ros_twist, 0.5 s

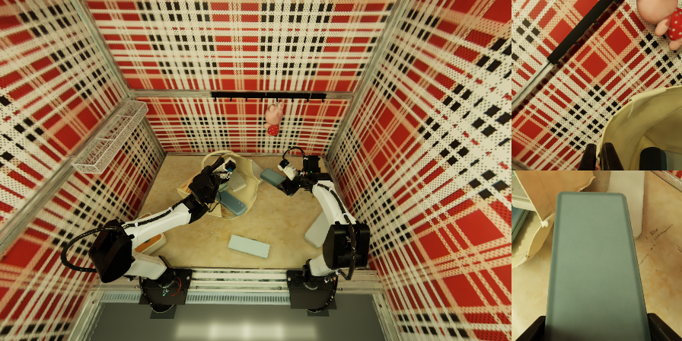R 378 -203 202, 45 52 -72, 74 -68 -3, 69. L 397 86 338, 99 -14 7, -5 -71 -71, 5. Camera -121 -65 895, 64 0 -77, 1 -100 1

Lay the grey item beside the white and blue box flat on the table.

right_twist: {linear: {x: 0.120, y: -0.008, z: -0.083}, angular: {x: -0.01, y: -0.02, z: -0.08}}
right_gripper: {position: 0.029}
left_twist: {linear: {x: 0.000, y: 0.000, z: 0.000}, angular: {x: 0.00, y: 0.00, z: 0.00}}
left_gripper: {position: 0.000}
